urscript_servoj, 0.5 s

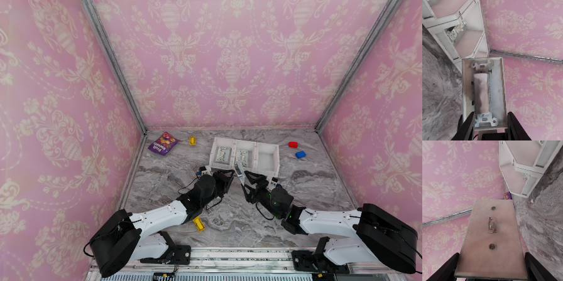R joints 55 79 23 47 17 107, 264 -19 186, 78 60 -15, -27 12 -96, 70. L joints -46 68 28 25 -4 -96, 273 43 201, 73 -64 -26, 24 -11 96, 35. Camera -134 88 897, 65 5 -76, 5 -100 -3
servoj([0.9529, 1.3723, 0.4005, 0.8274, 0.2948, 1.8746]) # right
rq_move(62) # right
servoj([-0.7958, 1.1829, 0.4914, 0.4351, -0.0763, -1.6693]) # left
rq_move(158) # left

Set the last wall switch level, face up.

servoj([0.9589, 1.3765, 0.4041, 0.8312, 0.2986, 1.0791]) # right
rq_move(124) # right
servoj([-0.6321, 1.2106, 0.6119, 0.0917, 0.2505, -1.2727]) # left
rq_move(155) # left
